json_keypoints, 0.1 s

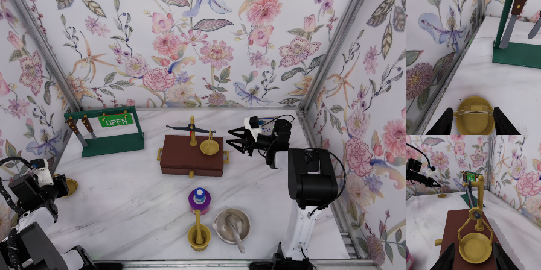R 424 -160 175, 24 97 -2, 97 -24 0, 44. L 291 474 102, 82 29 -50, 33 -94 1, 48. Camera -144 -53 865, 64 0 -77, -1 -100 0
{"right": {"points": [394.9, -276.3, 177.6, 392.3, -152.1, 175.5, 454.9, -167.5, 175.4]}, "left": {"points": [192.9, 440.2, 162.1, 302.1, 442.6, 102.0, 279.5, 506.3, 101.6]}}

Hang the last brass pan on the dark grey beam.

{"right": {"points": [394.7, -276.0, 177.8, 392.3, -151.8, 175.6, 454.9, -167.4, 175.5]}, "left": {"points": [195.9, 439.6, 165.3, 305.0, 443.8, 106.1, 284.0, 503.6, 105.7]}}
